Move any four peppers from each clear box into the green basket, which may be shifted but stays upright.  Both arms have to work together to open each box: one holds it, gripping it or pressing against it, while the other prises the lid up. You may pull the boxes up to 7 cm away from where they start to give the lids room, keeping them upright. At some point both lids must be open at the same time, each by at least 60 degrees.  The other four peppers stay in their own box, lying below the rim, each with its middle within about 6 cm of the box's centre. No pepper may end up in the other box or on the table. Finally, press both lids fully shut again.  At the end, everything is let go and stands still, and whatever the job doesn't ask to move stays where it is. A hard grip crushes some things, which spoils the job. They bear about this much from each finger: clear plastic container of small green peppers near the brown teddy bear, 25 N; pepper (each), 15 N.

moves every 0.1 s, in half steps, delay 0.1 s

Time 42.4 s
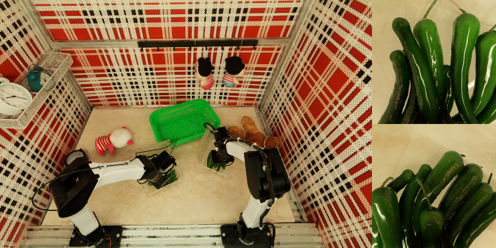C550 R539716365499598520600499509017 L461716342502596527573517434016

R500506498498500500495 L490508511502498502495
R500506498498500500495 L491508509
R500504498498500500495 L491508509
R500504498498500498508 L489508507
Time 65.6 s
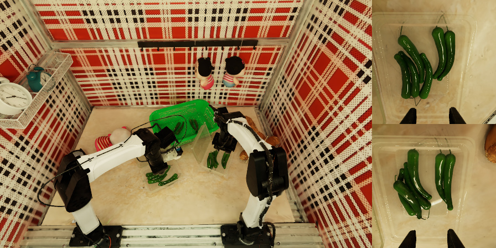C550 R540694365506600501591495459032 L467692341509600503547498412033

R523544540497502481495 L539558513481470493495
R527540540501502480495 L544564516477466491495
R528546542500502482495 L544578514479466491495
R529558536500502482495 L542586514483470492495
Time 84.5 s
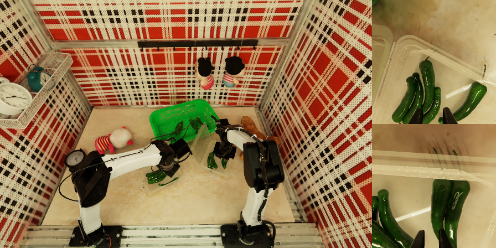C550 R543714367503600505593499464017 L473706351492595529579524444023

R508542503 L484578526510486503500
R508532503 L487564524508490503500
R508524503496496499506 L490550527508492501500
R508524501496496499507 L490544527508492501500
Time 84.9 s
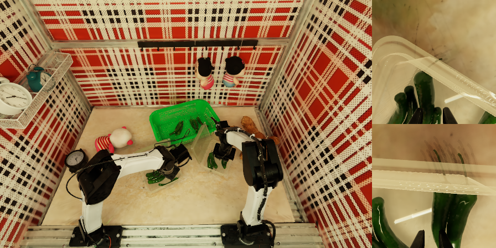C550 R543716367502600505593500464019 L471715351491595530581525447023

R508524501 L489536521506494503500
R510524497494498497500 L490528517503494505500
R508524497494498497495 L492522515501496504495
R508522497494500497495 L490522513501496506495
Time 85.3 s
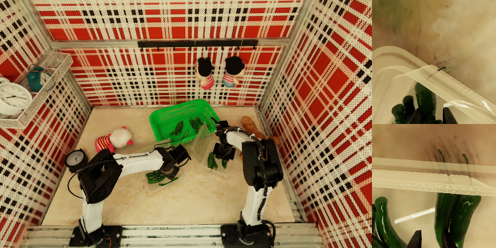C550 R543716367502600506594501465022 L471717352492594532582525448021

R508522499494500497495 L490522511501496506495
R506522499496500497495 L493522509501496506495
R504522499496500497495 L493522507499496504495
R504522501496500499495 L497520506498496502495
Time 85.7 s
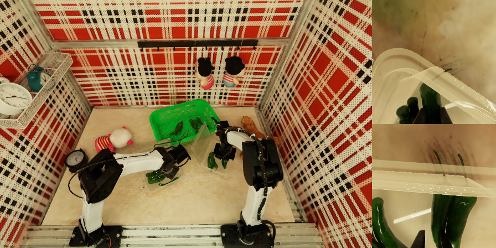C550 R544716367502600505593500464015 L470717353490594533581527449015

R502522500496498499495 L497520504
R500522500 L497520504
R498522502 L497520504
R498522502 L497518504
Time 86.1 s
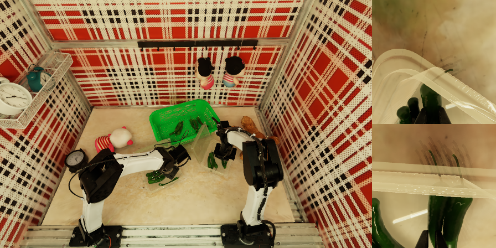C550 R545716367503600505593499464010 L470717353490594533581527449014

R498522502 L497520504
R498522502 L497520504
R498518502 L498516502
R498514502 L500512502
R498502502 L502500500
R498490502 L504488499
R498462502 L511458495
R498434502 L517430490
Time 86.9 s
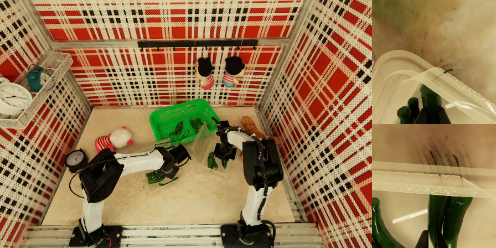C550 R545716367503600504594499465010 L470716354489594533582527449013

R494406501500502500500 L513404480496504499500
R493386495 L502390468494508499500
R488370484502508498500 L483376451488518498500
R485362476502514498500 L471364448484526496500
